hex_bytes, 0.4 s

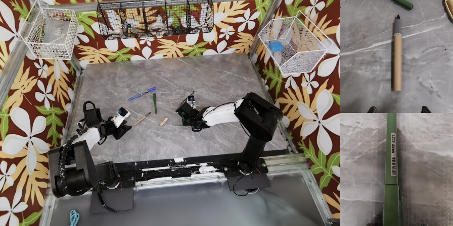R 91 843 474, -4 80 60, 100 -1 8, 42. L -236 805 406, 53 67 52, 69 1 -73, 37. Camera 857, -2 86 51, 100 2 0

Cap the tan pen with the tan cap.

94075F5F479C74C8DE87C800800800800800800970
